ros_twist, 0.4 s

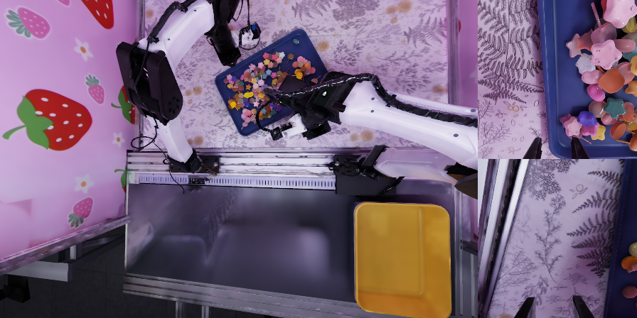R 124 -101 96, -2 0 -100, 92 38 -2, 29. L 367 148 70, -1 0 -100, -91 -42 1, 24. Camera 5 6 701, 2 17 -98, 1 -98 -17

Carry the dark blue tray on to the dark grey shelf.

right_twist: {linear: {x: 0.101, y: -0.055, z: -0.022}, angular: {x: 0.00, y: 0.00, z: 0.05}}
right_gripper: {position: 0.028}
left_twist: {linear: {x: 0.000, y: 0.000, z: 0.000}, angular: {x: 0.00, y: 0.00, z: 0.00}}
left_gripper: {position: 0.024}
